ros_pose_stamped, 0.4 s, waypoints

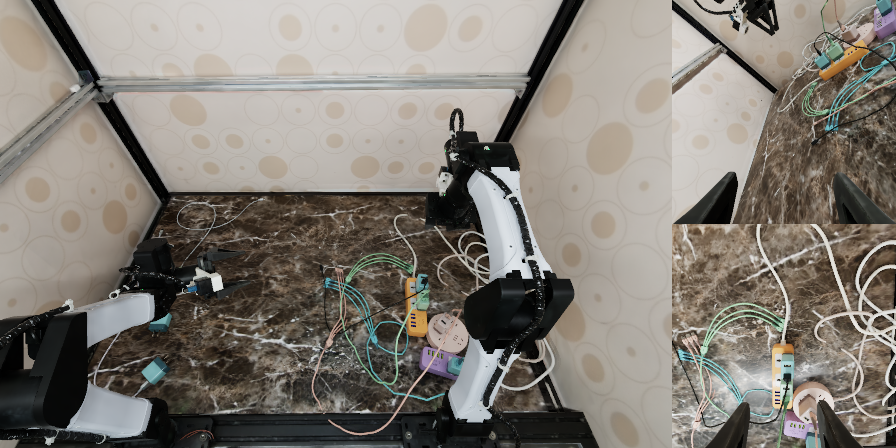R 394 -309 249, 22 2 -98, -11 -99 -4, 48. L 321 162 179, 29 -95 -12, -68 -12 -73, 69. Camera -60 -58 798, 64 -1 -77, -1 -100 0
right_pose: {position: {x: 0.3943, y: -0.3089, z: 0.2488}, orientation: {x: -0.992, y: 0.058, z: -0.110, w: 0.016}}
right_gripper: {position: 0.0479}
left_pose: {position: {x: 0.3214, y: 0.1622, z: 0.1786}, orientation: {x: 0.373, y: -0.648, z: 0.648, w: 0.149}}
left_gripper: {position: 0.0686}

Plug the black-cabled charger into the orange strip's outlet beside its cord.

finished: true
